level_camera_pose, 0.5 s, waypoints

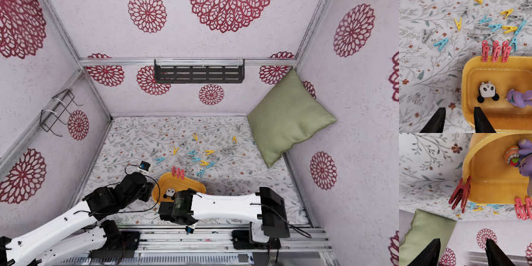R 8 720 261, 24 76 60, -93 1 37, 55. L -227 728 321, 22 73 65, 94 2 -34, 34. Camera 883, 0 77 64, 100 0 0
R502680315524576560407501537055 L443682330522573565594502466034

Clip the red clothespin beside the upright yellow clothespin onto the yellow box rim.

R502680315525576560407501537055 L444680330523572566594500466034
